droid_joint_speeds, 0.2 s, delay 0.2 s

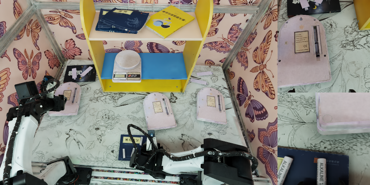R joints 81 91 33 -13 48 65, 163 -64 24, 76 9 -65, 12 -99 1, 36. L joints 21 60 53 -41 14 16, 290 374 200, 69 0 -72, 0 -100 0, 60. Camera -98 -27 848, 57 4 -82, 6 -100 -1

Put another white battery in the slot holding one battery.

[0.00, 0.00, 0.00, 0.00, 0.00, 0.00, 1.00, 0.00, 0.00, 0.00, 0.00, 0.00, 0.00, 0.35]
